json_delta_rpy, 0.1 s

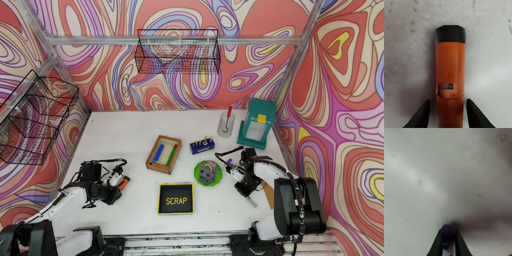R 204 -292 17, -4 3 -100, 62 -79 -5, 16. L 212 286 20, 32 -16 -94, -46 -89 0, 43. Camera -124 -49 874, 64 -2 -77, -3 -100 0

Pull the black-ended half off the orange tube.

{"right": {"position": {"x": 1.1, "y": -0.1, "z": 0.0}, "grip": 0.15}, "left": {"position": {"x": 0.6, "y": 0.0, "z": 3.8}, "grip": 0.00}}
